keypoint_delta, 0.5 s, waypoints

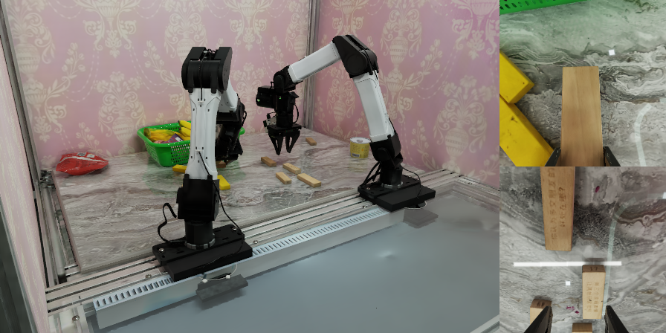R 114 423 1266, 0 100 0, 87 0 49, 43. L -99 443 1200, -24 82 52, 93 4 37, 28. Camera 492, 0 36 93, 100 1 0

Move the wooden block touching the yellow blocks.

R482495519496499500505500501 L502478475566488503582492547
